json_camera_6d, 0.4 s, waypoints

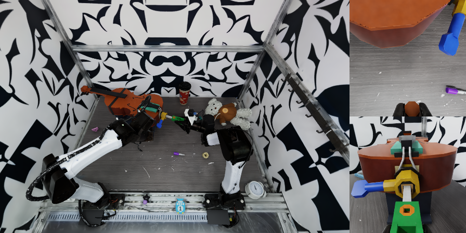R 16 21 904, -93 -29 21, 36 -72 59, 24. L -143 94 811, 11 10 99, 99 -7 -10, 12. Camera 897, 1 -61 -79
{"right": {"position": [0.016, 0.021, 0.904], "rotation": [0.016, -0.630, -0.776, 0.356, -0.722, 0.594], "gripper": 0.024}, "left": {"position": [-0.143, 0.094, 0.811], "rotation": [-0.062, -0.992, 0.106, 0.992, -0.073, -0.100], "gripper": 0.012}}

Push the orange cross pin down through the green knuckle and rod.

{"right": {"position": [0.014, 0.022, 0.902], "rotation": [0.013, -0.627, -0.779, 0.356, -0.725, 0.589], "gripper": 0.000}, "left": {"position": [-0.097, 0.029, 0.804], "rotation": [0.045, -0.981, -0.191, 0.982, 0.079, -0.171], "gripper": 0.000}}
